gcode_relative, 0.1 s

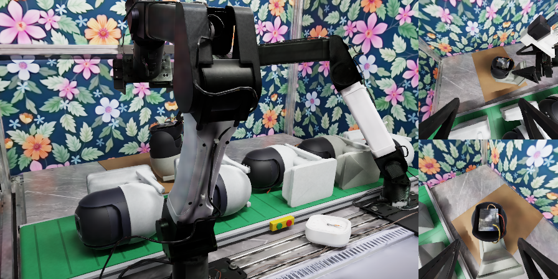R 440 81 213, 47 56 -68, 78 -62 3, 96. L 338 236 307, 76 -25 -59, -31 -95 0, 96. Camera -436 544 411, 81 -51 -27, -53 -85 1

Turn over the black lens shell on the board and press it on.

T1 G91 G1 X0.0 Y0.0 Z0.0 A0.0 B0.0 C0.0 S96.3
T2 G91 G1 X0.0 Y0.0 Z0.0 A0.0 B0.0 C0.0 S96.3
